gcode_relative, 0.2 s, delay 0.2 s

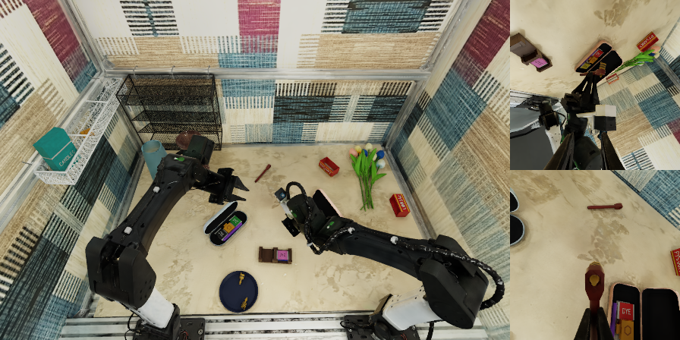R 327 -66 122, 72 21 -66, 53 -78 33, 7. L 315 87 244, 9 -74 -67, 87 -27 42, 25. Camera -108 54 875, 63 0 -77, -1 -100 -1

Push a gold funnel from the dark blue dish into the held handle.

T1 G91 G1 X1.8 Y-10.5 Z-5.7 A-6.2 B1.1 C-4.1 S0.0
T2 G91 G1 X-0.1 Y0.1 Z0.4 A0.0 B0.0 C0.0 S25.7
